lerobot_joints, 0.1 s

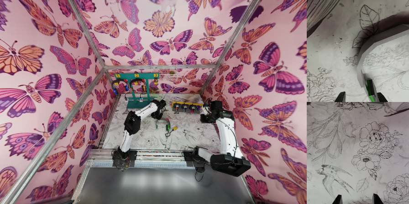R joints -14 68 73 -75 0 -12, 233 -360 214, 34 -7 -94, -4 -100 6, 33. L joints -42 124 108 -74 0 -18, 313 26 81, 0 0 -100, -39 -92 0, 33. Camera -107 35 872, 63 3 -78, 2 -100 -2
{"right_j1.pos": -13.7, "right_j2.pos": 67.6, "right_j3.pos": 72.7, "right_j4.pos": -75.2, "right_j5.pos": -0.5, "right_j6.pos": -11.8, "right_grip.pos": 36, "left_j1.pos": -41.9, "left_j2.pos": 124.0, "left_j3.pos": 107.6, "left_j4.pos": -74.0, "left_j5.pos": 0.1, "left_j6.pos": -18.4, "left_grip.pos": 37}

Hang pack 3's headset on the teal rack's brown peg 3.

{"right_j1.pos": -15.3, "right_j2.pos": 64.4, "right_j3.pos": 70.3, "right_j4.pos": -72.4, "right_j5.pos": -1.2, "right_j6.pos": -7.5, "right_grip.pos": 37, "left_j1.pos": -41.9, "left_j2.pos": 124.0, "left_j3.pos": 107.6, "left_j4.pos": -74.0, "left_j5.pos": 0.1, "left_j6.pos": -18.4, "left_grip.pos": 38}
